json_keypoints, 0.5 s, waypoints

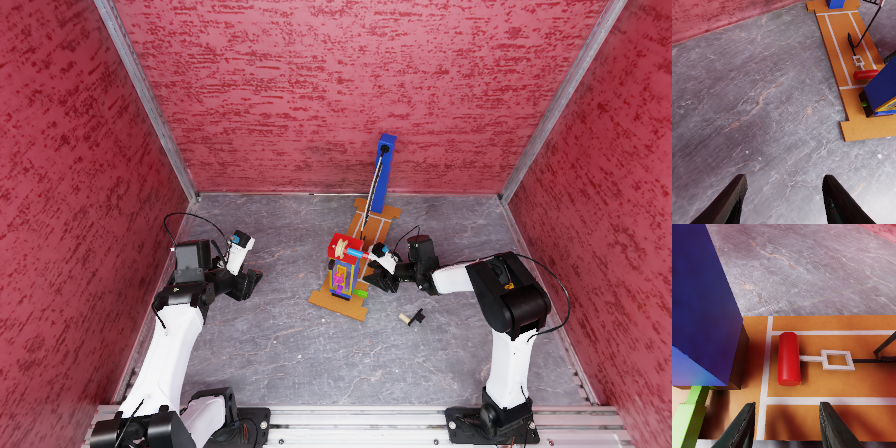R 393 -50 38, 31 81 -51, 93 -36 0, 43. L 307 272 182, 66 -36 -66, -47 -88 0, 54. Camera -127 61 893, 64 -1 -77, 0 -100 1
{"right": {"points": [356.4, -147.0, 99.3, 363.6, -39.1, 38.5, 422.8, -61.7, 38.4]}, "left": {"points": [228.0, 314.7, 261.3, 289.9, 239.1, 182.4, 324.7, 304.1, 182.1]}}

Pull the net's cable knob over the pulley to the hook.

{"right": {"points": [367.3, -125.0, 89.0, 374.4, -16.5, 29.3, 433.6, -39.0, 29.0]}, "left": {"points": [227.9, 314.7, 261.3, 289.9, 239.3, 182.4, 324.6, 303.9, 182.0]}}
